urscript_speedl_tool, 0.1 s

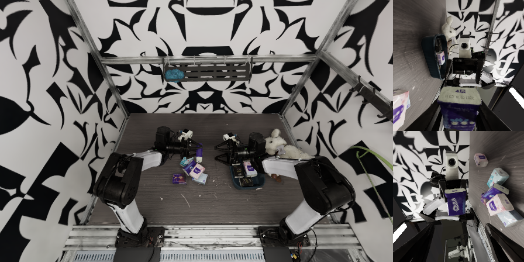R 96 624 366, -99 10 2, 10 99 -4, 84. L 13 625 387, 100 8 -4, 9 -100 3, 42. Camera 801, 0 78 63, 100 0 0

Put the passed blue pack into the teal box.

speedl(in_tool([-0.001, -0.003, 0.023, 0.15, 0.01, 0.01]), a=5) # right
rq_move(9) # right
speedl(in_tool([0.010, 0.005, 0.023, -0.14, 0.10, -0.11]), a=5) # left
rq_move(161) # left
